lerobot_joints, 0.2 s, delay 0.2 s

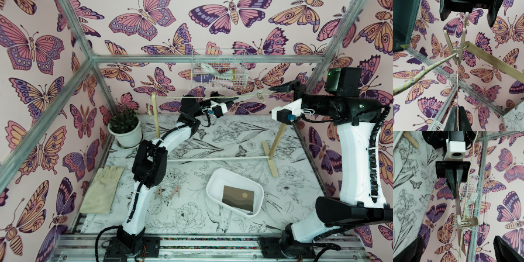R joints -3 91 125 -68 -48 -108, 360 -201 462, 59 71 -39, 36 20 91, 80. L joints -29 131 112 51 55 34, 453 -96 393, 4 -95 31, -47 -30 -83, 1. Camera -117 57 865, 65 0 -76, 1 -100 0
{"right_j1.pos": -3.5, "right_j2.pos": 91.5, "right_j3.pos": 124.5, "right_j4.pos": -68.2, "right_j5.pos": -48.1, "right_j6.pos": -108.5, "right_grip.pos": 87, "left_j1.pos": -29.0, "left_j2.pos": 130.9, "left_j3.pos": 111.9, "left_j4.pos": 51.0, "left_j5.pos": 54.6, "left_j6.pos": 34.3, "left_grip.pos": 1}

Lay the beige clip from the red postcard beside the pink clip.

{"right_j1.pos": -3.5, "right_j2.pos": 90.2, "right_j3.pos": 124.3, "right_j4.pos": -65.1, "right_j5.pos": -47.8, "right_j6.pos": -107.2, "right_grip.pos": 87, "left_j1.pos": -28.9, "left_j2.pos": 131.0, "left_j3.pos": 112.1, "left_j4.pos": 49.7, "left_j5.pos": 54.3, "left_j6.pos": 34.1, "left_grip.pos": 0}
